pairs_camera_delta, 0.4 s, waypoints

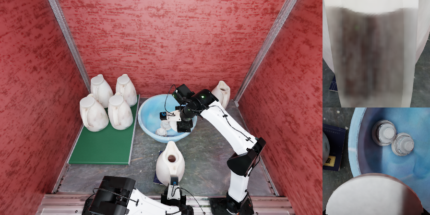R 88 79 746, -22 43 87, -4 -90 44, 76. L 51 366 689, 1 -24 97, 100 4 -1, 24. Camera 867, 3 -67 -74

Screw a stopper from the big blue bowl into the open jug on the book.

R: position x=+6 y=+23 z=-71 rotation rx=+4.6 ry=-14.6 rz=-18.4 grip=-41 | L: grip=-24
